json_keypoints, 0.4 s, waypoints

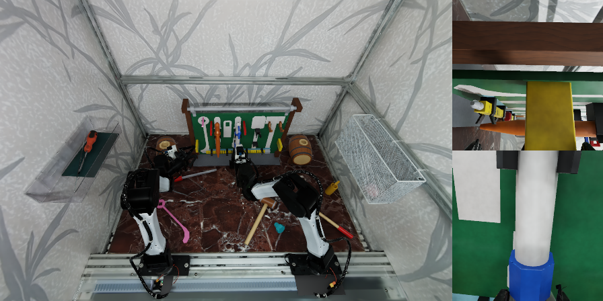R 480 -5 164, 100 8 6, 7 -100 6, 34. L 472 218 154, 73 -69 -1, 2 1 100, 66. Camera -116 67 883, 64 -1 -77, -1 -100 1
{"right": {"points": [360.1, -14.4, 156.9, 477.5, 21.6, 162.6, 481.5, -31.9, 165.9]}, "left": {"points": [385.4, 301.0, 155.9, 473.5, 218.7, 197.6, 471.5, 218.3, 111.3]}}

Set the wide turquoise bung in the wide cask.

{"right": {"points": [340.7, -15.4, 171.9, 457.7, 20.0, 185.6, 461.3, -34.0, 186.9]}, "left": {"points": [339.6, 342.3, 171.6, 432.8, 257.8, 201.0, 432.9, 279.6, 107.8]}}
